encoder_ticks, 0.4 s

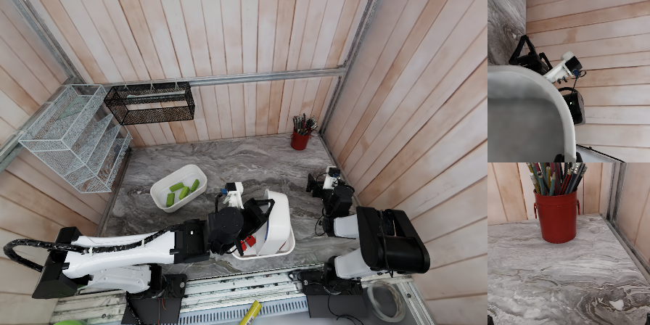R joints -7 87 14 63 -4 2, 371 -338 127, 98 -5 -18, -6 -100 -5, 95. L joints -78 74 56 4 -28 -85, 164 -87 302, 63 -75 -23, 0 -29 96, 6. Camera -88 -21 805, 63 1 -78, -1 -100 -3
1967,3037,2205,2764,2003,2065,95,1160,2893,2683,2090,1730,1076,6

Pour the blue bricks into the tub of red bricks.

1967,3037,2205,2764,2003,2065,95,1196,2782,2550,2280,1788,1032,0
